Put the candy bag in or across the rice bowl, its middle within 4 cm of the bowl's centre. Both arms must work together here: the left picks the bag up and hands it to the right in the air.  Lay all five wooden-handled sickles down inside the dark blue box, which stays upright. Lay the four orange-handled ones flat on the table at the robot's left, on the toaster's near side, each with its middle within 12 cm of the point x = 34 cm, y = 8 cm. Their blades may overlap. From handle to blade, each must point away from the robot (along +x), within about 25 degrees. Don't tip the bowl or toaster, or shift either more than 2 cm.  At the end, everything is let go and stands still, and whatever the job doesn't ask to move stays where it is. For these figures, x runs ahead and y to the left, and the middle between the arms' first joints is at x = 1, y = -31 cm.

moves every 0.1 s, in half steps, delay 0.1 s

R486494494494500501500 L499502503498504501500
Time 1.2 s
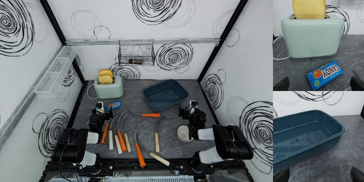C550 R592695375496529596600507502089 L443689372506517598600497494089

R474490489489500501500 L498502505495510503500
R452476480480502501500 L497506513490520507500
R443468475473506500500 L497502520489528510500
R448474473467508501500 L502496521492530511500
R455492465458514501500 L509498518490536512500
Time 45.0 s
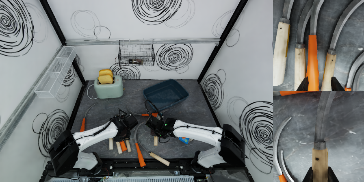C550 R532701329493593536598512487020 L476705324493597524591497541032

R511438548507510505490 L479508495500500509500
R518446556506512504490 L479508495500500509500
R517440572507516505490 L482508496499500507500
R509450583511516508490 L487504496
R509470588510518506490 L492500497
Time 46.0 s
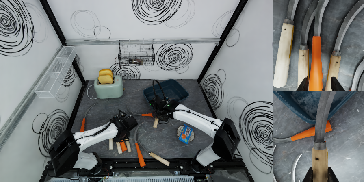C550 R537688354498591542592518466020 L474706324490597524591499541032

R500480583514514511490 L495500498
R500480583514516511490 L495500498
R501478589514518511490 L495500498
R503476606517522511490 L495500498
R502480587516518510490 L495500498
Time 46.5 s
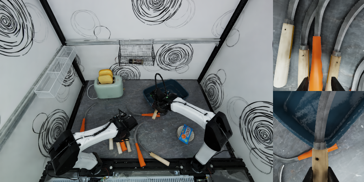C550 R538688369500589545587523456020 L474706324490597524591500541032

R504480583516520510490 L496500497
R506478591516522510490
R511476609517526511490
R512478588516522510490
R514480585515522508490
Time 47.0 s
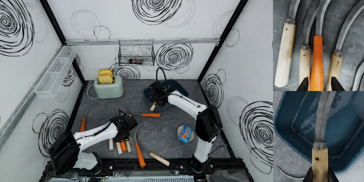C550 R539688385501587549580528448020 L473706323489597523591500541032

R512478588517524507490
R514476607518528509490
R519482585514524506490
R523486580513524504490
R522486583513526504490
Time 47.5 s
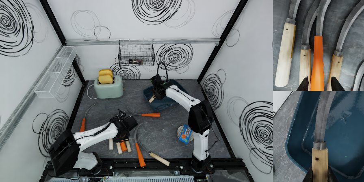C550 R540688400503585553572535440020 L473707323489597523591501541032

R521486599514528506490
R524490578512524505490
R527494567509522504490
R526492559508522503490
R519488564511520503490
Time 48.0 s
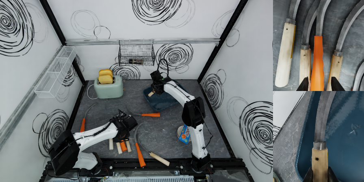C550 R541688413506583556563540434020 L473706323489597523591501541032

R521492559510520502490
R525496545507518501490
R524496537506516499490
R523494531506514499490
R522492529506512499490
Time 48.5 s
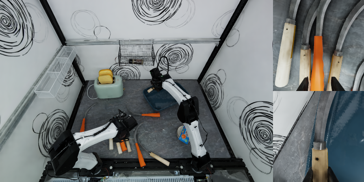C550 R541689421508581558557544431020 L473706323489597523591500541032

R522492529506512499490
R523492531506512499490
R523494531506512499490
R523494527506512499490
R521496519505510497490
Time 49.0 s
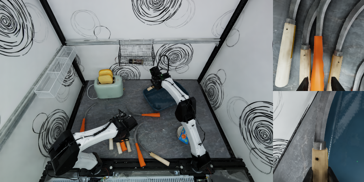C550 R542689425509581558554545429020 L473706323489597523591500541032

R521494514505508497490
R521492514505508497490
R519490515506506499490
R519490515506506499490
R519490515506506499490
R517490516506506499490
R516490514506506499490
R516490514506506499490
R516490514506506499490
R516490514506506499490
R516490514506506499490
R514490515506506499490
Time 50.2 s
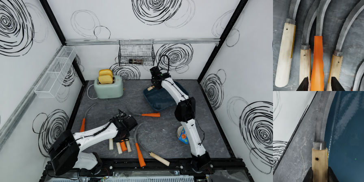C550 R543689426510581558553545428020 L473706323489597523591500541032

R511490512506504499490
R505494509
R498498505
R497498504
R497498504
R497498504
R497498504
R497498504
R497498504
R497498504
R497500504
R497500504
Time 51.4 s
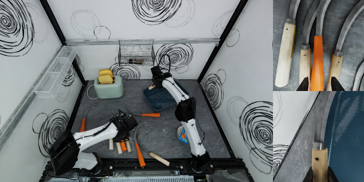C550 R545688427512580559552546428020 L473706323489597523591500541032

hold
hold
hold
R498516501496500497490 L496498509500502500495
R498530501492500497490 L493496517500502500495
R497548499489500497490 L488512529500504500500
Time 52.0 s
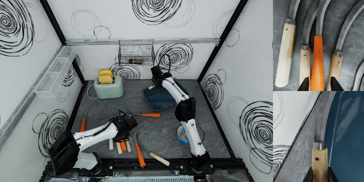C550 R545688428512579560552546428020 L473706323489597523592501540031

R499562494484498495490 L488530538500506500500
R499566489482498496490 L491556540501508497500
R498564492484498495490 L495576539499510498500
R498562492487498497490 L505566531500508496500
R498560492491498500490 L515548530504506494500
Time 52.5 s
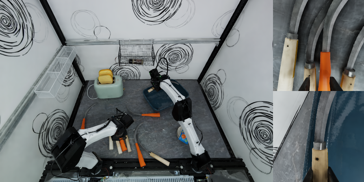C550 R544699429514582555553540425020 L468713328487597522592504539028

R496560493491498500490 L517534525504504491500
R495554496491498500490 L515538521503502492500
R491536505 L514542518500500491500
R500500500500500500490 L500500500500500500500
R500500500 L500500500
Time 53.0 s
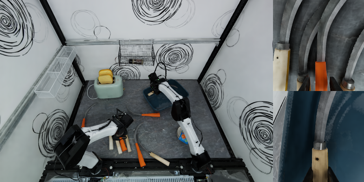C550 R545711428517585550554534423020 L468717331488596525593503536028

R500494500 L503488501
R500494500 L502492504
R501494497 L505496504
R501494497 L505496504
R498498496497498499490 L506500508501496497500
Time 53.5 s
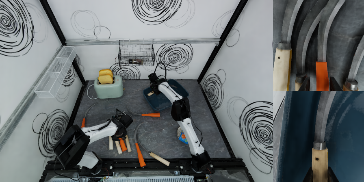C550 R545711428517585550554535423020 L468717331488596525593503536028

R498504492 L509504513500494496500
R495508491495498498490 L510510515500492491500
R494516488492496497490 L513516516499490489500
R494520488495496498490 L513516516500492491500
R495526487497496499490 L513518512498494492500
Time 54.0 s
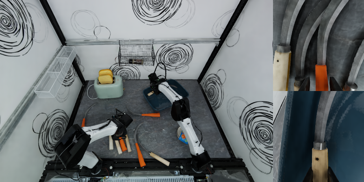C550 R545711428517585550554535423020 L468718332488596525593502538028

R496528488493496499490 L511518508498496492500
R495506494493496499490 L510518506498496492500
R489486501 L509518504497496495500
R492504493496496500490 L511516503497498495500
R497522481489496497514 L508514503497498495472
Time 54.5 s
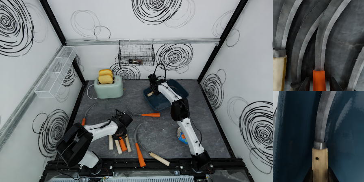C550 R544714429516585550554535423020 L468720333488596525592501539028

R499524480489496497509 L508510503499498494472
R497514486492496497508 L508510503497498495482
R497514486493496499500 L507510501497498495482
R497514486492496497500 L507510501497498495482
R497514486492496497500 L507510501497496495490
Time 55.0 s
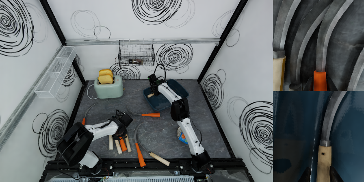C550 R545715428517586549554533423029 L468720333488596525592501539019

R495510487493496499500 L507510501497496495490
R494498485493496499500 L506500499497498495490
R494486480496496500500 L506490499497498495490
R486458469497494499500 L507464501497498495490
R478428457500492500500 L507438501497498495490
R456386444504484503500 L494416510499500494490
R439360433506478504500 L477408516499502494490
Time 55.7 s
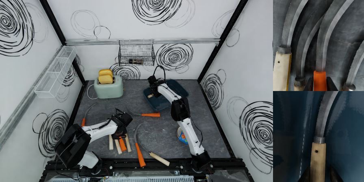C550 R544716424518587545555529422029 L468715333488596525592501539019

R431372427505474502500 L452424516495504496490
R436400423502474499500 L441442512493510499490
R445432423496474497500 L442452514493514499490
R450458420493474495500 L442460518494518496490
R449464418494474496500 L440462528497520495490
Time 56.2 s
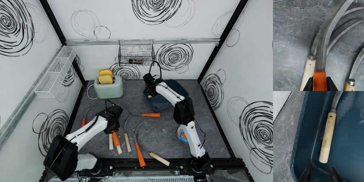C550 R532698412511585551565533432029 L456703337488596525592501540019

R446462417496472497500 L440464533499522494490
R440460418497472499500 L442472536500524496490
R436458423501472502500 L445478542502526495490
R436464423501472502500 L442482545504526494490
R457470443501478502500 L467486537504522494490
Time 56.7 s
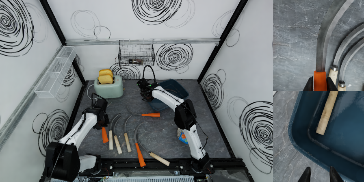C550 R521696398506587549576528441029 L439699341489597522594503535019

R456472444501478502500 L466490542505524493490
R451472440499476503500 L458490549507522492490
R445472427498474501500 L440490558508520494490
R456470440499478503500 L458488553511518495490
R452470437499476503500 L460490554511520495490
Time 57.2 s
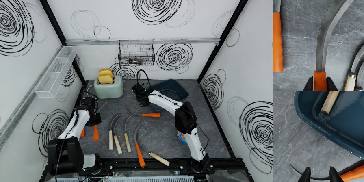C550 R512697387502587549583526451029 L427699344491598519596504528019

R455472433499476503500 L454494555511520495490
R448472425498474501500 L434496561511518495490
R460472440498478501500 L453494553512516494490
R454472436496478502500 L466500551513516495490
R456474432496476502500 L472506550513516495490
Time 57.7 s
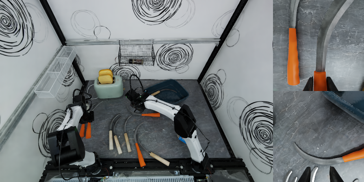C550 R502696376496587549589525462029 L416700348493598519598503522019

R451474422496474500500 L464514552513514495490
R465474435496478500500 L470508547513510495490
R462474430496478500500 L483504545514508497490
R461474428496476500500 L493504544516508496490
R455474420495474498500 L494508541513506495490
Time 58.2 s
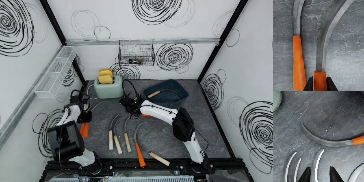C550 R492696366491587548593525472029 L411704350494598519599503516019

R467474436496478500500 L496508536512504494490
R463472431496478500500 L497506529511502495490
R458472432496476500500 L500500527511502495490
R450472424495474498500 L501500524511502495490
R462476439495478498500 L502502521508502494490
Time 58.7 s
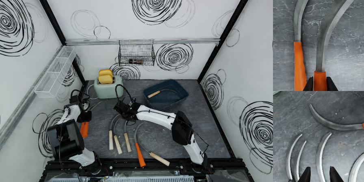C550 R484695355487588546596524483029 L410705352494597522599503515019

R459490433492478497500 L502502521508500494490
R462508430492476493500 L504502521508500494490
R455514422491474491500 L502502521508500494490
R467514436491478491500 L502502521508500494490
R465516432491476491500 L504502521508500494490
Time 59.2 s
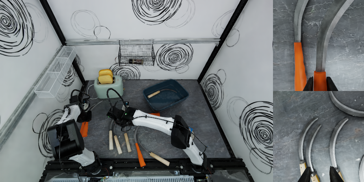C550 R474692344480587545597525495029 L410705352494597522599503514019

R463516431491476491500 L502502521508500494490
R455516424491474491500 L502502521508500494490
R467516436491478491500 L504502521508500494490
R468522429490476489500 L504502521508500494490
R470524432491476487500 L502502521508500494490
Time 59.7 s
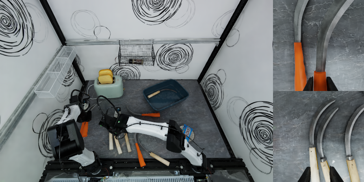C550 R465693334476588542597524506029 L410705352494597522599503514019

R465524435492476488500 L504502521508500494490
R479524446492480488500 L504502521508500494490
R490532449490484485500 L504502521508500494490
R495534460491486482500 L504502521508500494490
R493536465491488482500 L504502521508500494490
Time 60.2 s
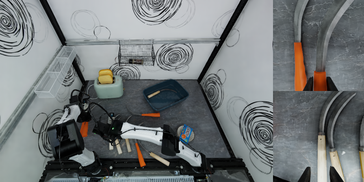C550 R457696325474589538596521516029 L410705353494597522599503514019

R501538468491488482500 L502502517506500495490
R508534467491488482500 L500500513504500495490
R511524469490490485500 L500498509
R510520475491492487500 L499496507
R511524478491492487500 L499496507
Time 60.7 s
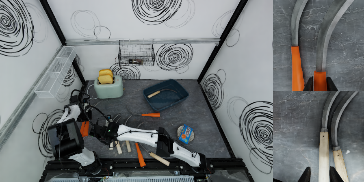C550 R455700323478591536597517518029 L410706354497597524599500514019

R511530478491494487500 L498496505
R513534478490494485500 L498496505
R511526478491494487500 L498496505
R511518478492494488500 L498496505
R512512480493494490500 L498496505
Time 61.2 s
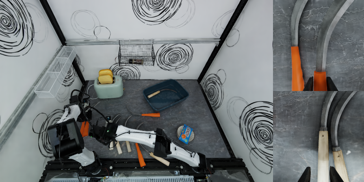C550 R455703323481592535597513518029 L410706354497597524599500514019

R511510478494494492500 L498496505
R510510479494494492500 L498496505
R510510479494494492500 L496496505
R510510479494494492500 L496496505
R511510481494494492500 L497496504
R509510482494494492500 L498496505
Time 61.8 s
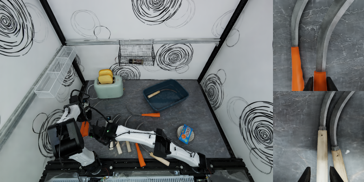C550 R456704323482592534598513518029 L410706354497597524599499514019

R507510483495494494500 L500496504
R506510486495494494500 L500496504
R508510485495496494500 L500496504
R508510485495496494500 L499496503
R506510486495496496500 L499496503
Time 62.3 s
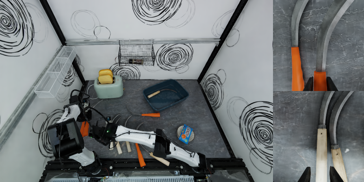C550 R456704322482592534598512519029 L410706355497597524599499514019

R504510487495496496500 L499496503
R505510488495496496500 L499496503
R505508488495496496500 L499496503
R505508488495496496500 L499496503
R505508488495496496500
R505508488495496496500
R505508488495496496500
R505508488495496496500
R504508491495498496500
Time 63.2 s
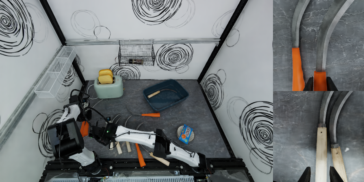C550 R456704321483593533597511520029 L410706355497597525599500514019

R504506494
R504504498
R504502498
hold
hold
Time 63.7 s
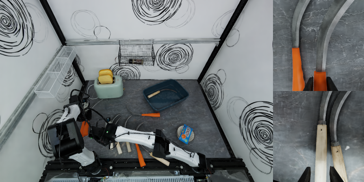C550 R456705320483593531597510520029 L410706355497597525599500514019

R503502489498500501506 L501506502
R503506480496500502506 L501510502
R506520477494502501500 L499518503
R493506477494504510500 L501526502
R480498492495506516500 L503536501
R476502501496506518500 L503540496
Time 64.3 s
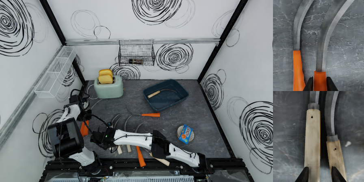C550 R459715317490596528598504521034 L409706356496596527599500514019

R478508509497506515500 L505544493
R483508511497506513500 L505542493
R483502511499506512500 L505542493
R488504513500506509500 L505542493
R494506514500506504500 L505546493
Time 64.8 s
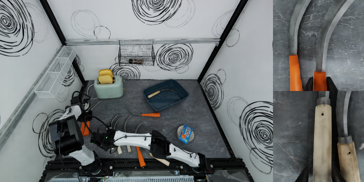C550 R456718316485595526597510521034 L409711357496596526599500514019

R498510514499506503500 L505550493
R498512514499506503500 L504548491
R497512515499506503500 L504542491
R498514514 L504534491
R498514514 L504530491
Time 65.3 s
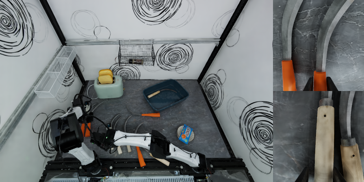C550 R455719316484595526597511521034 L409717357497597526599500514019

R498510514499504503465 L505526488497500499514
R500506513499504503465 L507522487496500497509
R500506513499504503476 L506520486495500498507
R502506513501506502476 L506520486
R502506513501506502476 L508520485
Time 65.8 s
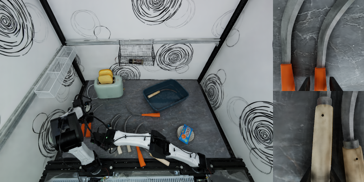C550 R455720316483595526597511520025 L409718358496596527599500514028

R504506512 L508520485
R504494512 L507506483
R504482512 L506494481
R506452512502506504490 L510462475495502498500
R507424514502506508490 L510428470
R523406531503512510490 L513398460504506500520
R537384551505518513490 L520388447507510501520
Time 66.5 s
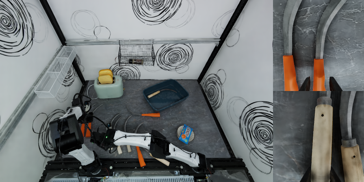C550 R455719316484595526597511520025 L410715356497597525599499514027

R549378569506524515490 L527416430504514498540
R554384580506528515490 L530444426499516498535
R557406581507528514490 L529462429496516497521
R543436559505522511490 L525484444494514496500
R544442556506522508490 L525496451493512495508
